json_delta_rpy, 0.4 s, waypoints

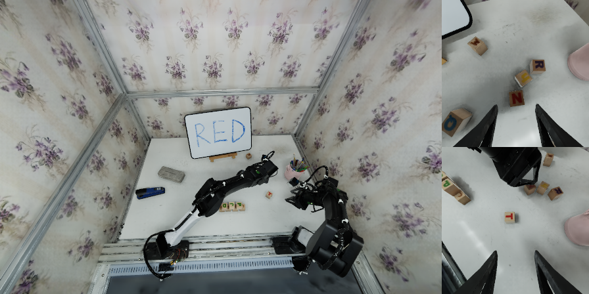R 204 -316 110, 46 48 -74, 72 -69 0, 51. L 366 -199 74, 60 -27 -75, -39 -92 2, 52. Camera -141 53 910, 66 -2 -76, -4 -100 0

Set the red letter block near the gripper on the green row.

{"right": {"position": {"x": 1.2, "y": -8.3, "z": 9.3}, "rotation": {"roll": 2.4, "pitch": -1.6, "yaw": -1.1}, "grip": 0.57}, "left": {"position": {"x": 6.5, "y": -8.2, "z": -12.6}, "rotation": {"roll": 0.6, "pitch": -3.0, "yaw": 5.1}, "grip": 0.57}}
